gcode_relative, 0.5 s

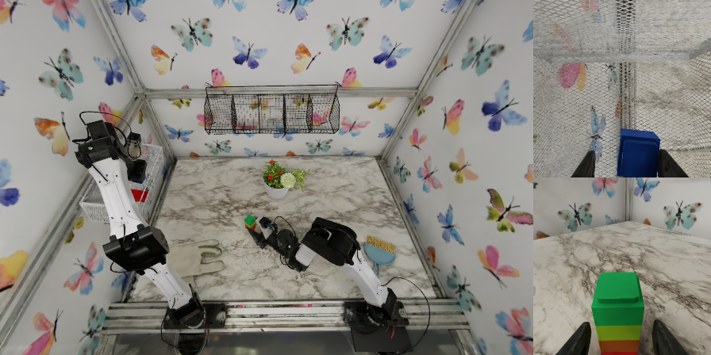R 318 114 43, 65 75 -11, 75 -66 0, 53. L 370 503 325, 45 24 -86, 0 -96 -27, 46. Camera -117 65 897, 63 -1 -78, -1 -100 0

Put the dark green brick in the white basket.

T1 G91 G1 X0.3 Y-0.1 Z0.2 A0.0 B0.0 C0.0 S0.0
T2 G91 G1 X-1.8 Y-26.1 Z69.0 A-0.5 B-16.1 C-4.7 S46.0
